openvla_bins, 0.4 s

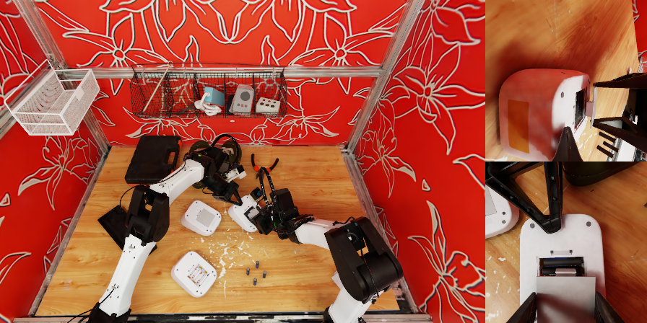R 56 197 924, -49 8 87, 73 -51 46, 53. L -12 153 947, 68 63 37, 54 -9 -84, 0. Camera 873, 0 -67 -75

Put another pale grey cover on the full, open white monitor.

128 128 128 128 128 126 33 128 128 128 128 128 128 0
